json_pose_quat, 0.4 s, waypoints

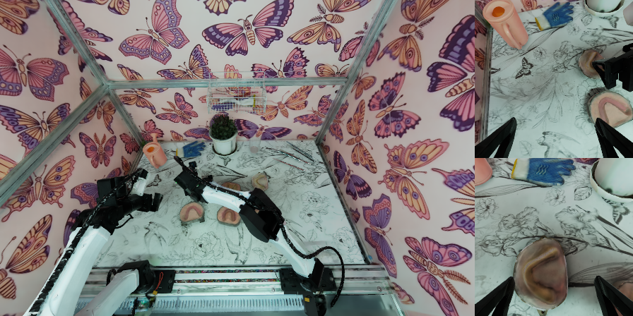R 394 143 74, 69 16 -71, 26 -97 4, 95. L 276 311 176, 66 -7 -75, -17 -98 -6, 95. Camera -49 -48 798, 64 0 -77, -1 -100 -1
{"right": {"position": [0.394, 0.143, 0.074], "rotation": [0.033, -0.915, -0.127, -0.382], "gripper": 0.095}, "left": {"position": [0.276, 0.311, 0.176], "rotation": [0.001, 0.930, -0.093, 0.356], "gripper": 0.095}}

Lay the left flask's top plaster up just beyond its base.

{"right": {"position": [0.377, 0.078, 0.116], "rotation": [0.040, -0.923, -0.122, -0.362]}, "left": {"position": [0.272, 0.308, 0.173], "rotation": [0.007, 0.936, -0.088, 0.340]}}
